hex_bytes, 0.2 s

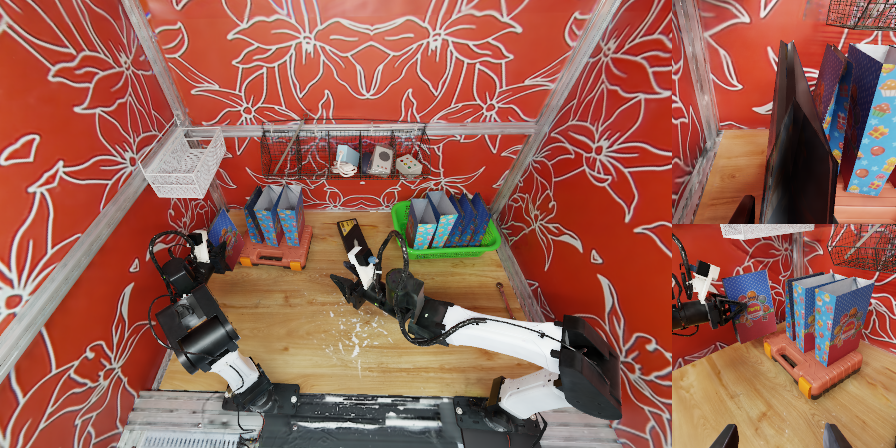R -1 608 392, -76 14 63, 64 8 76, 50. L -387 690 551, 13 10 99, 99 -3 -12, 30. Camera 881, -2 74 67, 100 2 0

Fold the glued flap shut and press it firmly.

80080080080080080078980680A903800800800B7F
